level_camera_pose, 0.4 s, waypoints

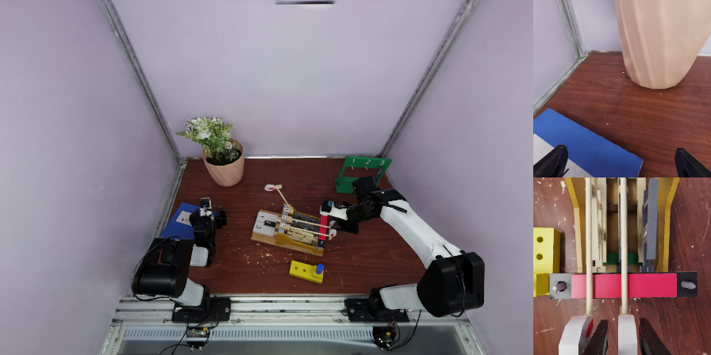R 247 738 381, -47 87 11, 24 0 97, 24. L -257 789 482, -18 28 94, 98 8 17, 86. Camera 884, -1 77 64, 100 1 0
R562684345453587511524500597024 L436697371482528594598508517086

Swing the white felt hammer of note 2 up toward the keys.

R562685345452587511524500597013
